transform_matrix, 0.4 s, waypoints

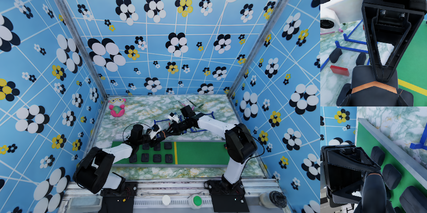R 282 17 141, -19 85 -49, 20 -45 -87, 24. L 275 58 126, 36 -87 -35, -92 -39 3, 52. Camera -112 64 893, 63 0 -77, -1 -100 -1
right matrix: 0.960 0.201 -0.194 0.282 0.267 -0.450 0.852 0.017 0.083 -0.870 -0.486 0.141; gripper: 0.024
left matrix: 0.163 -0.920 0.357 0.275 -0.307 -0.391 -0.868 0.058 0.938 0.032 -0.346 0.126; gripper: 0.052

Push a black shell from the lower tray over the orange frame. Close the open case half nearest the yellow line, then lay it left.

right matrix: 0.957 0.207 -0.204 0.281 0.278 -0.446 0.851 0.020 0.086 -0.871 -0.484 0.142; gripper: 0.011
left matrix: 0.113 -0.919 0.379 0.276 -0.224 -0.395 -0.891 0.052 0.968 0.016 -0.250 0.130; gripper: 0.038
